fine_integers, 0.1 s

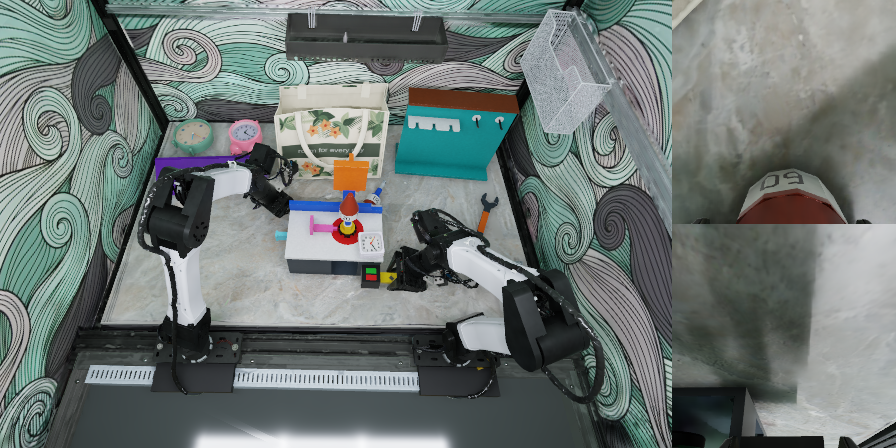R 169 -161 52, 1 50 -87, -100 3 0, 46. L 414 149 21, 29 -25 -92, -64 -77 1, 67. Camera -194 -12 931, 51 0 -86, 1 -100 1
16858,-16131,5183,-19033,19513,5038,4624,41381,14948,2146,27711,-10052,5560,6701

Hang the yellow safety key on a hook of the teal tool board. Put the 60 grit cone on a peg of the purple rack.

16860,-16130,5201,-19034,19514,5040,4593,41887,14386,1784,27650,-10096,5925,6586
